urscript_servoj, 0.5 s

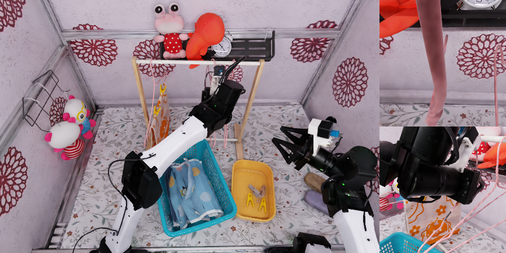R joints -11 43 39 12 -60 9, 249 -203 382, 64 76 8, 77 -64 0, 50. L joints -46 125 128 -28 -46 -16, 493 -32 346, 96 5 -27, 4 -100 -5, 35. Camera -130 61 886, 64 -1 -77, -2 -100 -1
servoj([-0.1931, 0.7458, 0.6810, 0.2164, -1.0501, 0.1500]) # right
rq_move(119) # right
servoj([-0.7951, 2.1884, 2.2317, -0.4809, -0.8047, -0.2772]) # left
rq_move(160) # left

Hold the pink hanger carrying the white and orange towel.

servoj([-0.1905, 0.7435, 0.6771, 0.2138, -1.0454, 0.1483]) # right
rq_move(118) # right
servoj([-0.8478, 2.0777, 2.1230, -0.4915, -0.8438, -0.3047]) # left
